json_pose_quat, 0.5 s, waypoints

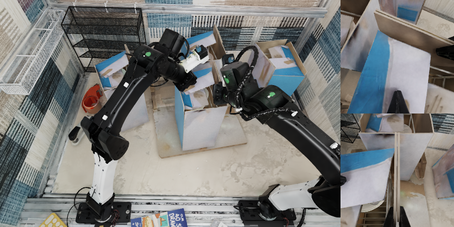R 342 -130 309, 79 11 -61, 14 -99 0, 6. L 375 -35 307, 29 -61 -74, -89 -46 3, 0. Camera -138 40 861, 56 1 -83, -1 -100 -2
{"right": {"position": [0.342, -0.130, 0.309], "rotation": [0.032, -0.894, -0.065, -0.443], "gripper": 0.006}, "left": {"position": [0.375, -0.035, 0.307], "rotation": [0.201, 0.798, -0.481, 0.302], "gripper": 0.000}}

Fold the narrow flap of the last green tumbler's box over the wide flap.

{"right": {"gripper": 0.000}, "left": {"position": [0.366, -0.032, 0.329], "rotation": [0.213, 0.788, -0.480, 0.319], "gripper": 0.041}}
